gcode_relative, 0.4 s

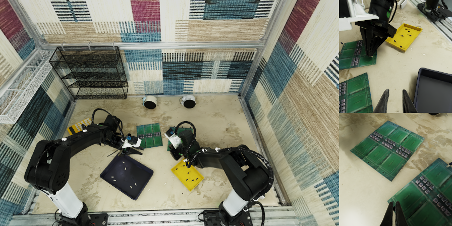R 330 -75 51, 55 54 -64, 70 -72 -1, 4. L 277 72 111, -15 -85 -51, -96 24 -12, 19. Camera -127 -61 884, 63 -1 -77, -3 -100 -1

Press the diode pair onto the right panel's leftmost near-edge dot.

T1 G91 G1 X-2.5 Y-1.5 Z-12.7 A-1.2 B1.8 C-0.4 S0.0
T2 G91 G1 X-0.4 Y0.5 Z-0.7 A0.4 B0.1 C0.0 S18.4
